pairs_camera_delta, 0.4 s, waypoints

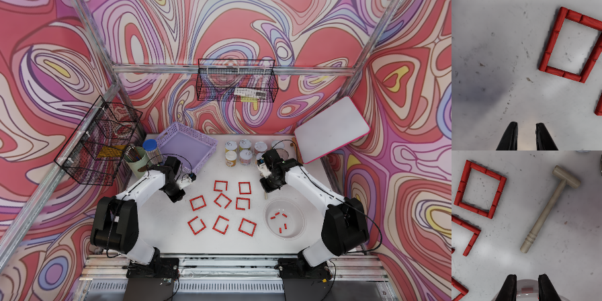R 201 168 868, -3 43 90, 90 -37 21, 18. L -223 220 882, 9 57 82, 65 58 -48, 18. Camera 896, 1 -63 -78

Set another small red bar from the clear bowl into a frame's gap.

R: position x=+59 y=+55 z=-43 rotation rx=+0.7 ry=-8.6 rz=-13.0 grip=+1 | L: position x=-63 y=-14 z=-41 rotation rx=+2.0 ry=-9.1 rz=-12.5 grip=+1
